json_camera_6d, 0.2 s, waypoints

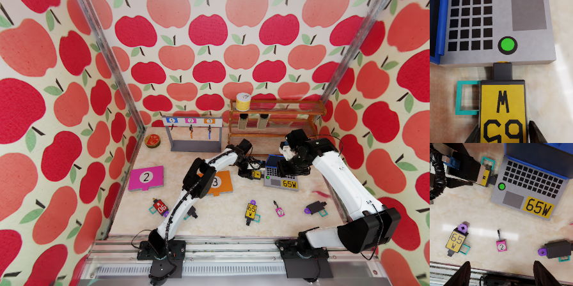R 311 133 769, -4 48 88, 99 -11 11, 65. L 206 175 990, 56 60 57, -20 77 -61, 44. Camera 889, 0 -64 -77
{"right": {"position": [0.311, 0.133, 0.769], "rotation": [-0.145, -0.871, 0.470, 0.988, -0.106, 0.109], "gripper": 0.065}, "left": {"position": [0.206, 0.175, 0.990], "rotation": [0.801, -0.232, -0.551, -0.197, 0.768, -0.610], "gripper": 0.044}}

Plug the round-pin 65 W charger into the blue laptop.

{"right": {"position": [0.311, 0.133, 0.769], "rotation": [-0.144, -0.872, 0.469, 0.988, -0.104, 0.110], "gripper": 0.065}, "left": {"position": [0.177, 0.171, 0.993], "rotation": [0.839, -0.227, -0.494, -0.177, 0.745, -0.643], "gripper": 0.000}}
